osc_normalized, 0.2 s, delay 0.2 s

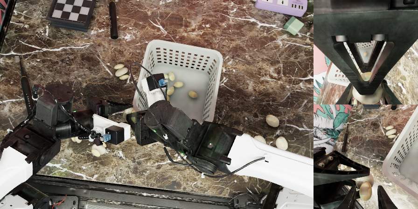R 205 44 175, 47 62 -63, 34 -78 -52, 32. L 213 68 161, 29 -86 -43, -80 3 -60, 41. Camera -10 -7 883, 33 0 -94, -1 -100 -1

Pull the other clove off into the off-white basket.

[-0.002, 0.000, -0.002, 0.000, 0.000, 0.000, 0.34, 0.000, 0.000, 0.000, 0.000, 0.000, 0.000, 1.00]
